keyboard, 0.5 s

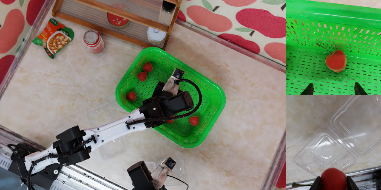R 19 874 -224, -1 100 1, 74 1 -67, 37. L 105 902 122, 26 78 56, 91 0 -41, 56. Camera 966, 0 100 10, 100 0 0

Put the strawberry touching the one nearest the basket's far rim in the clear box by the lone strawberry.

R> a1 f29 s6 x3 L> x1
